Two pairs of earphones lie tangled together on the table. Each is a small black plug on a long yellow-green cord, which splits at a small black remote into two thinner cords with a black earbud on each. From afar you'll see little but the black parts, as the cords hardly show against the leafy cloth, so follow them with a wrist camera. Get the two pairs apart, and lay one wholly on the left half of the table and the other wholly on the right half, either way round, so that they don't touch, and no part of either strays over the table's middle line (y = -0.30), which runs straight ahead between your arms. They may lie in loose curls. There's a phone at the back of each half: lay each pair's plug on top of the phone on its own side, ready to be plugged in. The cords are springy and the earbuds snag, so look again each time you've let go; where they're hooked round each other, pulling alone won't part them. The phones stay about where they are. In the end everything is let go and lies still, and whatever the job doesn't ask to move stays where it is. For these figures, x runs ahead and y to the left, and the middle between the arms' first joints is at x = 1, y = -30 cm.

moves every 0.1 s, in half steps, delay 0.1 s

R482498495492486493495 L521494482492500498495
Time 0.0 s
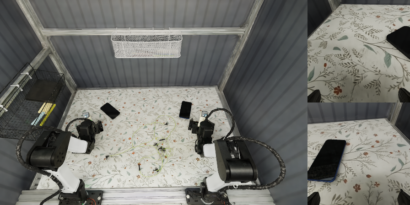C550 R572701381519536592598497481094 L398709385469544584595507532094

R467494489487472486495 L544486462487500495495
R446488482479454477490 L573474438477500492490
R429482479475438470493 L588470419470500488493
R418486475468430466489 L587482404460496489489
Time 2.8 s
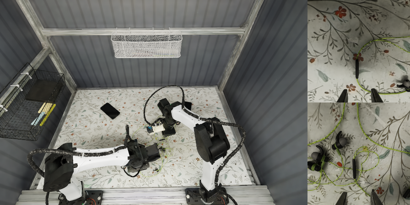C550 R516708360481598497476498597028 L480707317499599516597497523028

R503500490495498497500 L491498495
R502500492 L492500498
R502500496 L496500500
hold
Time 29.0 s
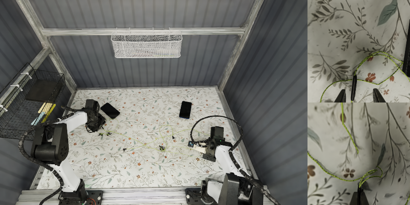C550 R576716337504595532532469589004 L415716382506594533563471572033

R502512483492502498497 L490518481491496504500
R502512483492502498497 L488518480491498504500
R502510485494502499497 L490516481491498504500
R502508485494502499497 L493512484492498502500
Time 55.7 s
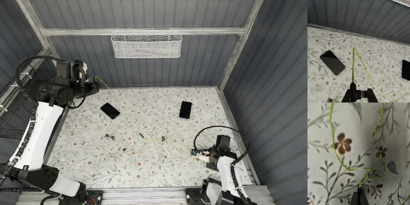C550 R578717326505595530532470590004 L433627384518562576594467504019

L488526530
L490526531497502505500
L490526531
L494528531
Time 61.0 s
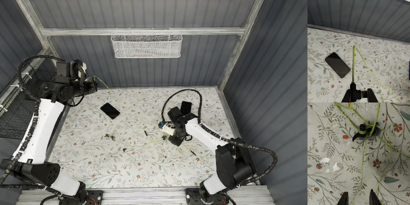C550 R529703347486598512555498583026 L429630389517564575595470505019

R474500506498504508500
R479498505499502506500
R483498502499502506500
R483498502
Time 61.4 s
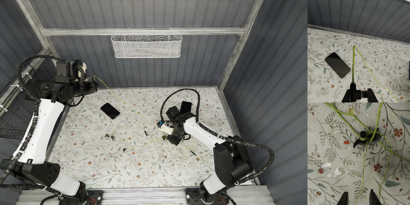C550 R528703348485598511556499583026 L429630389517564575595470505019

R483498502
R485498503
R487498502
R493500501
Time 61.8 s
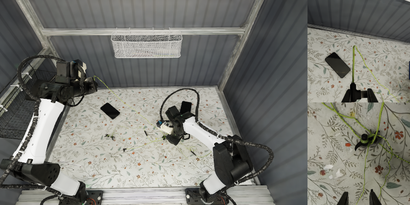C550 R526703348484598511557500582026 L429630389517564575595470505019

R496500500
hold
hold
hold
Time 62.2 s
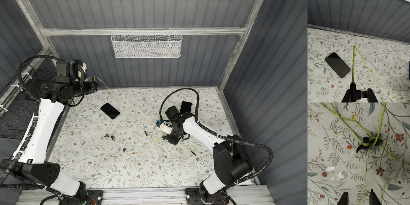C550 R525703348483598511557501582026 L429630389517564575595470505019

hold
R502506526501492498500
R504510546501484498500
R505514557501480498500
R509508542502484501500
R508504532502484501500
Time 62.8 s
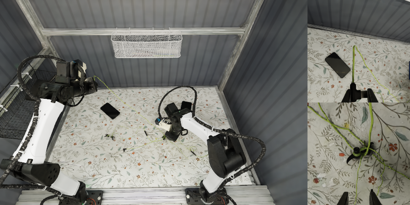C550 R525705356483598510553501585026 L429630389517564575595470505019

R507502529502484501500
R507504529500484500500
R508508523500486500500
R509506516500486500500
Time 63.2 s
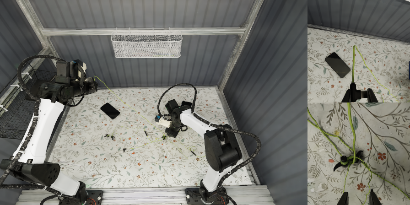C550 R525706361481598510548500588026 L429630389517564575595470505019

R507504516500488500500
R508504518500488500500
R506504517498490499500
R508506514498490499500
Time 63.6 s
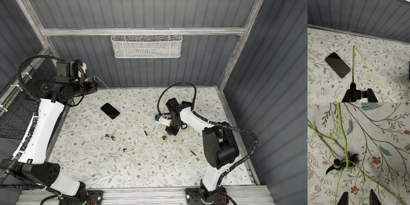C550 R525706364480598510544500590026 L429630389517564575595470505019

R509504505498492499500
R510502499496494498500
R509502496
R507502495
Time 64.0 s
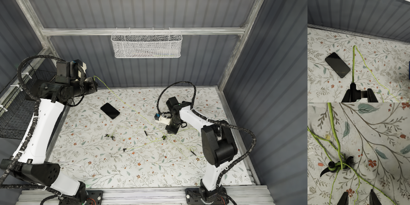C550 R525706365480598510542499591026 L429630389517564575595470505019

R508504493
R508504493
R508504493
R507502495
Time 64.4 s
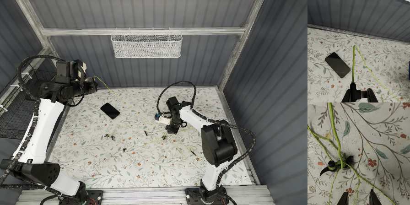C550 R526707365481598509541500591026 L429630389517564575595470505019

R504500497
hold
hold
hold
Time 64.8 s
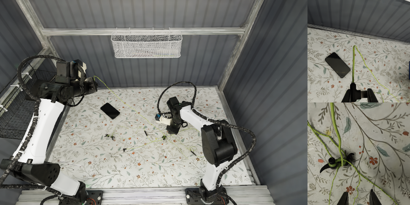C550 R526707364481598508541501591026 L429630389517564575595470505019

hold
R496516503502492501500
R494532503502482501500
R493548505502472501500
R494558503500468500500
R496554498500476500500
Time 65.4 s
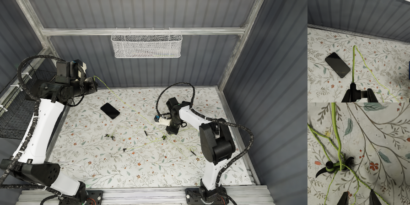C550 R525712365480598506531501595026 L429630389517564575595470505019

R499546497502484501500
R500530496502492501495
R499518497502496501495
R499512497502498501490
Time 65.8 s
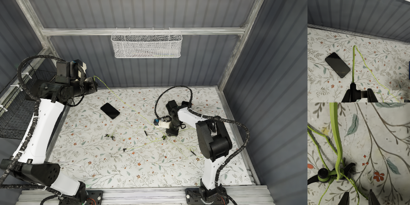C550 R525716366479598505525501597021 L429630389517564575595470505019

R500512496500500500490
R501512494500500500491
R502512492498500499493
R502510492498500499495
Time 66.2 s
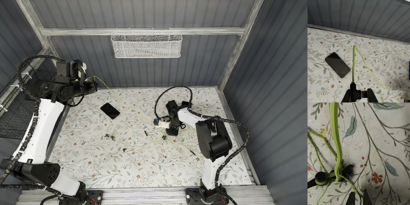C550 R525717365479598505525500597006 L429630389517564575595470505019

R500504496500500500495
hold
hold
hold
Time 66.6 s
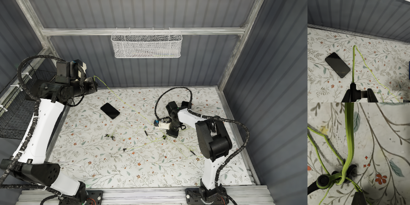C550 R525718365479598505525501597000 L429630389517564575595470505019

hold
R481496514500506500500
R461494529500512500500
R448492544500518500500
R438490550500522500500
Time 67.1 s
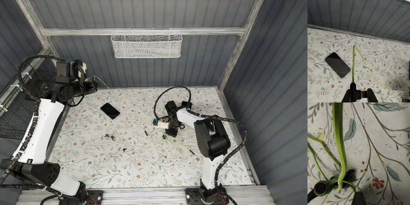C550 R521718368479598505527501596000 L429630389517564575595470505019

R445488550501524498500
R451490551499526497500
R460492556498528495500
R464492560498528495500
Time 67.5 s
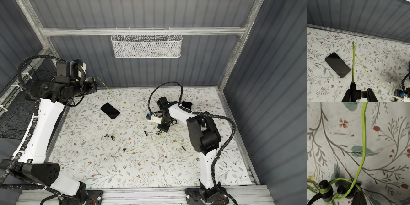C550 R511717377478597508536501593000 L429630389517564575595470505019

R474494563498528495500
R481494563498526495500
R496496564497526494500
R508498564497526494500
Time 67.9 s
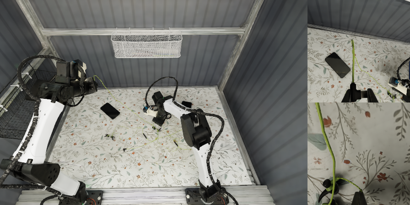C550 R506716388479597511546500589000 L429630389517564575595470505019

R538500544497526494500
R564502524497526494500
R582502504497526494500
R586500493498526495500
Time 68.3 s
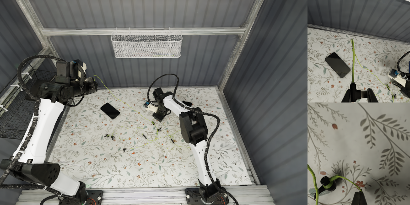C550 R512719392481598509555503583000 L429630389517564575595470505019

R557484497505518496500
R548474499506516497500
R543476505508516498500
R546474503508516498500
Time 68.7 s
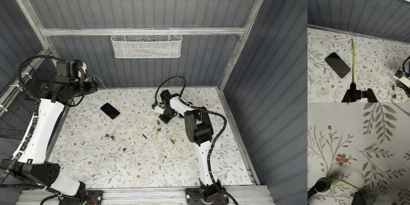C550 R520720390482598509561504579000 L429630389517564575595470505019

R538474505508514498500
R534474509511512497500
R527476508511510497500
R528474507508510498500
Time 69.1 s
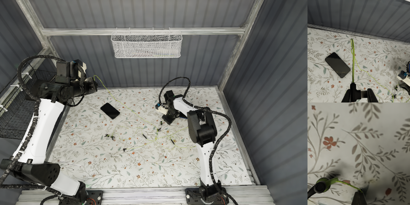C550 R524720388483598510564504576000 L429630389517564575595470505019

R529474509508512498500
R529476509508512498500
R528476507508510498500
R528476507508510498500
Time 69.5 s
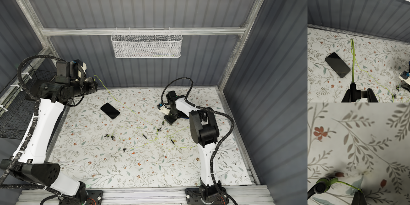C550 R527720388483598510567504574000 L429630389517564575595470505019

R523476508508508498500
R516476509509508496500
R510476510509506496500
R510476510507506495500
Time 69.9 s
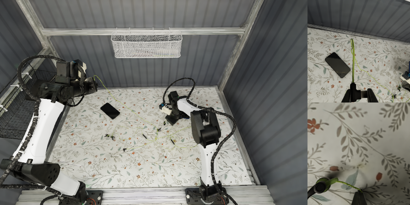C550 R529720388483598511568504573000 L429630389517564575595470505019

R509476509506504497500
R509476509506504497500
R507476508506504497500
R505478507505504498500
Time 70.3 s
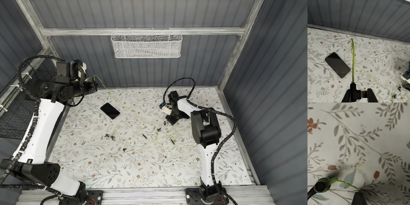C550 R530719388485598513569501572000 L429630389517564575595470505019

R504486505
R502496501
hold
hold
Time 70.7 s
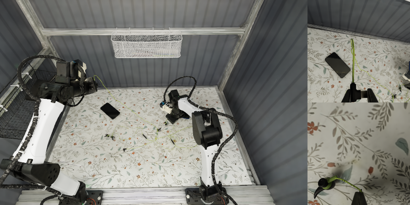C550 R530717389485598514570500572000 L429630389517564575595470505019

hold
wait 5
R499500502500498500524
R499500502500498500524
R499502502500498500515
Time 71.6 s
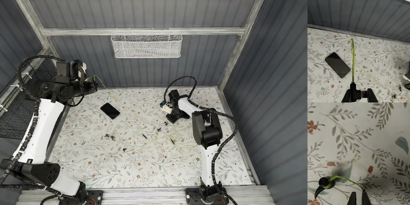C550 R530717389485598514570500571023 L429630389517564575595470505019

hold
R498504499
R498504499
R500474500
R500444500
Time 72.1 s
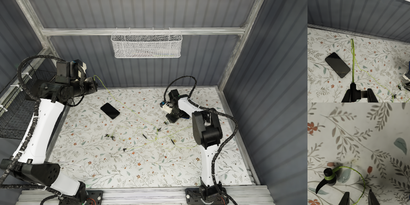C550 R530716389485598514570500571023 L429630389517564575595470505019

R493414480503500504500
R487396454504502505500
R476418423503502506500
R466450408503504506500
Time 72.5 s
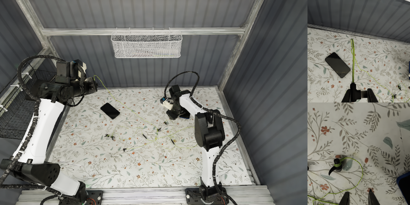C550 R530702387484597519571498571023 L429630389517564575595470505019

R458490406499504506500
R455518416499504506500
R456522427503508506500
R458518436508508507500
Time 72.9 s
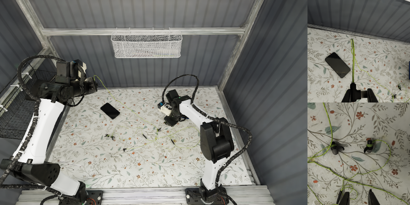C550 R524702371483597516570501571023 L429630389517564575595470505019

R454512438511508509500
R456510444514508508500
R461512446512510507500
R471508466511510506500
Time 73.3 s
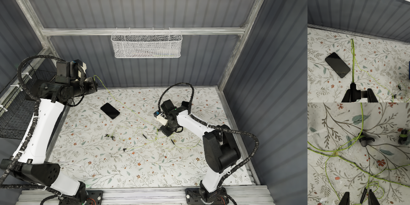C550 R517705359480596518570501571023 L429630389517564575595470505019

R477506476511510506500
R479506479511508506500
R481508473509506505500
R482506474507506504500
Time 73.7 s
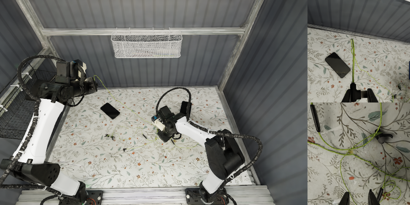C550 R514706354479595521572501570023 L429630389517564575595470505019

R486506481508506502500
R489506487508506502500
R492506486506506501500
R492504486505506503500
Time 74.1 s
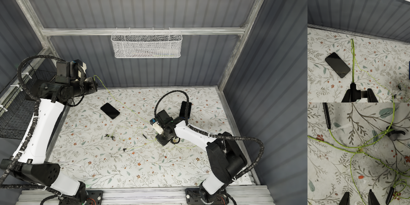C550 R512707351478595522572501569023 L429630389517564575595470505019

R490504485505504503500
R492504486506504501500
R495504493506504501500
R497502496506504501500
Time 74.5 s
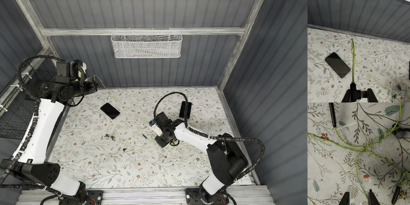C550 R511707348478595523573501569023 L429630389517564575595470505019

R500502500506504501500
hold
hold
hold
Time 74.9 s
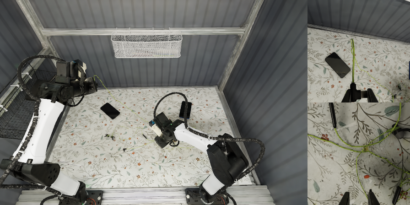C550 R511707349478595524574500568023 L429630389517564575595470505019

hold
hold
hold
hold
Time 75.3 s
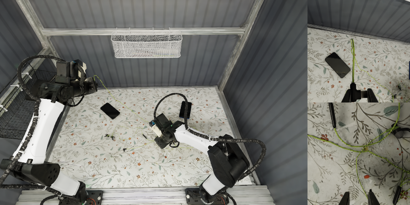C550 R511707349478594526574499567023 L429630389517564575595470505019

hold
hold
R491518504498496499500
R483536511498492499500
R475556516498490499500
